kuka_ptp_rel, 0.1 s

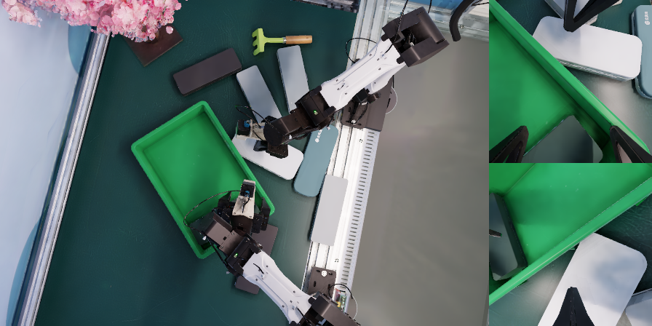R joints 46 79 37 -11 5 35, 251 -77 75, 49 36 -79, 20 -93 -31, 0. L joints -27 94 50 -23 37 54, 253 63 72, 1 -68 -73, -100 -3 1, 87. Camera 250 88 1191, 3 -10 -99, -98 -22 0

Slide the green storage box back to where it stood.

L: GRIP(86.3)
